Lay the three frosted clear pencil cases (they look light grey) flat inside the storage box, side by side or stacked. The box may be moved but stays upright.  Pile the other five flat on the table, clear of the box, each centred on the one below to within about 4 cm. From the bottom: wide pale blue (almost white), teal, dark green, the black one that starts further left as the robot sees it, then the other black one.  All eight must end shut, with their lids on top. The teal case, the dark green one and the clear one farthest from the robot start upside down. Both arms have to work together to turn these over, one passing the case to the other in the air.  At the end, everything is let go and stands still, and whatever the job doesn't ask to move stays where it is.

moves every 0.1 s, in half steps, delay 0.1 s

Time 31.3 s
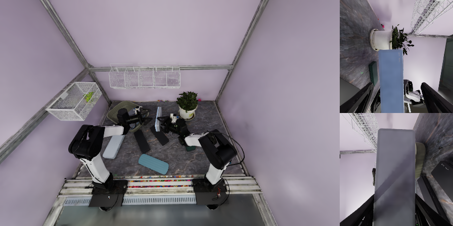C551 R479658358413509549505599491068 L466655372593503538501400506089

R501464491514496508490 L504490486508504498500
R501468491514498508490 L503492488508504498500
R501472494512498507490 L502492489505504499500
R501480494509498505490 L501492494
R502486497 L502494497
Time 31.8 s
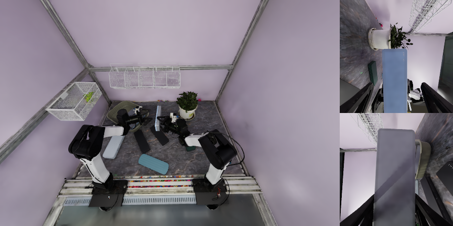C551 R479655357412503548502600497068 L466654371593501536500400503089

R501494498 L501496498
hold
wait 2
L512500503
L526500507499502502500
L544502508
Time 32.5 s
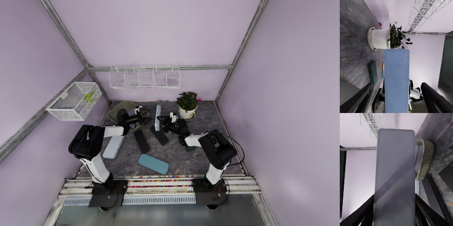C551 R479654357412502547501600498068 L467654371594501535500400503089

L558502512
L557504518
L549508523
L529512525496494502500
L518510525496492502500
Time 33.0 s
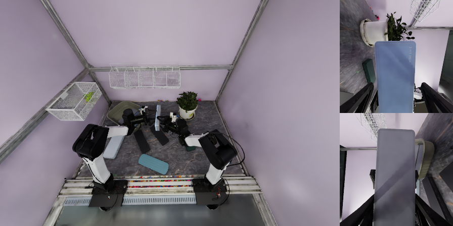C551 R479654357412502547501600498068 L478653369595501531500400502089

L507508523496492502500
L505508522497494501500
L505508519
L505506519
L504506516
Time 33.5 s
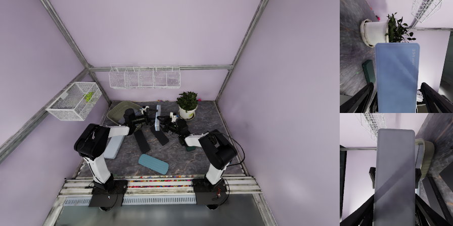C551 R479654357412502547501600498068 L479654370595502532501400503089

L504504516
L503504514
L502504508
L500502504
hold
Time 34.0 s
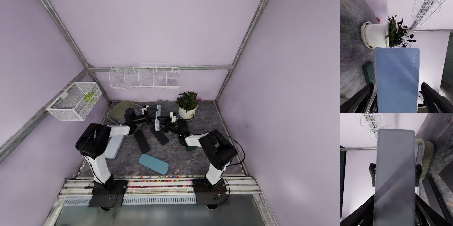C551 R479654357412502547501600497068 L479654372594501534501400503089

hold
hold
hold
L500502500499500502460
L500500500500500500460
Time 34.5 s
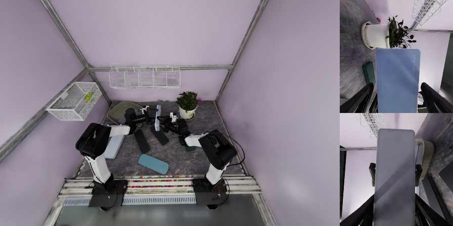C551 R479654357412502547501600497068 L479654372594502534501400503070

L500500500500500500460
L500500500502500501460
L500500500502500501460
L500500500502500501460
R500498500500500500523
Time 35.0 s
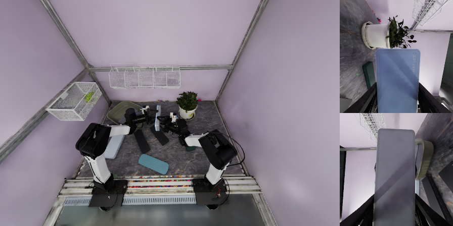C551 R479654357412502547501600497068 L479654372594502534501400504068

R500498500500500500523
R500498500500500500521
hold
L500494500
R500504500 L500494500
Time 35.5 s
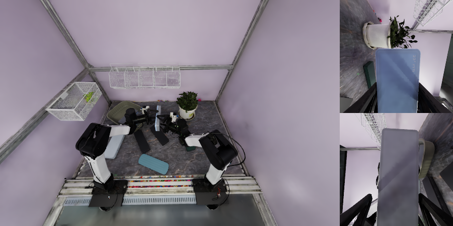C551 R479653357412502547501600498089 L479655372594503534502400504068

R507504500 L488494500
R513504501 L477494500
R532506498 L448494501507494509490
R549506497499500497500 L422494505512488519490
R541520471510490483500 L410494506518480539490
R523532446523480470500 L416488503525478555490
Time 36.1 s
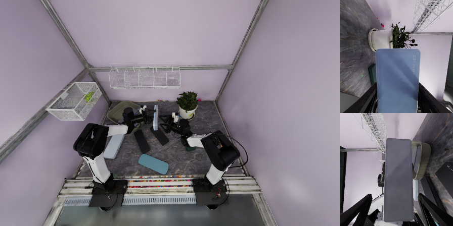C551 R485654357412503548502600498089 L470656375591509540509400501068

R496548421531470456500 L428496503529480571490
R481562411534466448500 L432508513529482583490
R471568408535464442500 L425522520525488594490
R471572405534462439500 L418532520521492601490
R474574407533464438500 L411536516516502605490
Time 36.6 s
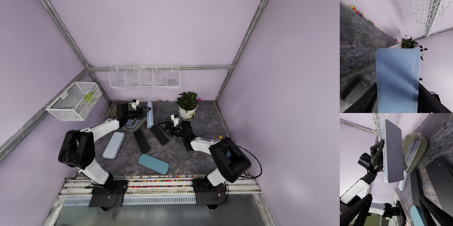C551 R482659342408518534527593524089 L459653381575538554554417484068

R480576409533464438500 L408542513512508608490
R483574413534464436500 L405552515504518610490
R487566420536466436500 L402570516494524611490
R490556424538466437500 L395586516483534609490
R494554424539466435500 L390590513477540605490
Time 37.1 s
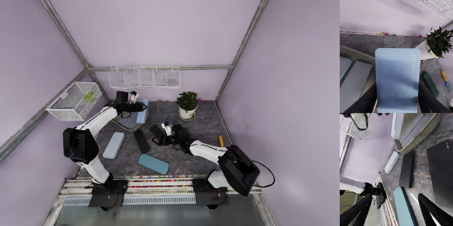C551 R477668323412544517546571553089 L445656390544571555590468469068

R500556426537466434500 L382596513472542593490
R507556427539466432500 L380602514469542579490
R513556428539466432500 L403610498468530553490
R517554429540466433500 L428610487470520531490
R522552432542466434500 L463604473472512516490
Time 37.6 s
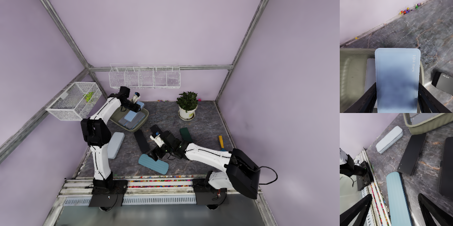C551 R473674306428569511547537580089 L427673398518590539588503452068

R526554437541468436500 L484592476477506507490
R529558452535472442500 L494586480479502504490
R531566465530478446500 L495586481480500502490
R530562485520488459500 L495570485483500501490
R524552498512496472500 L495556485486498501490
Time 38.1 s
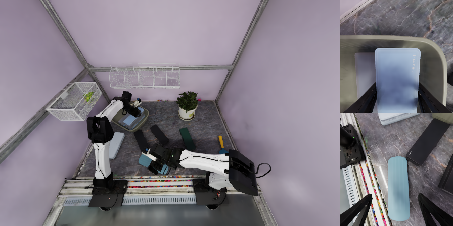C551 R475682294448584514535506594089 L425686397516594530586502449068

R516532508508502484500 L495536485488498500490
R513526506504502489500 L497522486491498499490
R512526503503502488500 L497518486492498498490
R512526500500502488500 L497518486492498498490
R510526499500502488500 L497516486494498499490
